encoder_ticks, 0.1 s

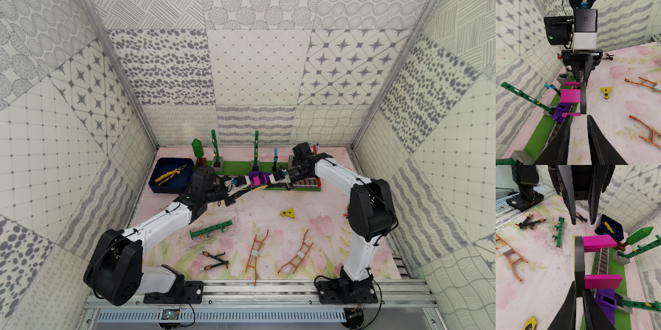R joints 18 109 85 -46 -58 -92, 347 -39 178, -9 87 -48, 88 30 36, 10. L joints -26 76 45 7 34 39, 309 49 221, 42 -85 -33, -88 -30 -37, 24. Camera -135 44 878, 64 0 -76, 0 -100 0
2250,3291,3017,1527,1384,1002,10,1752,2915,2558,2127,2438,2488,24

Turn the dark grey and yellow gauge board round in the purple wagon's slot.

2250,3291,3017,1527,1384,1002,0,1759,2901,2540,2098,2434,2489,24
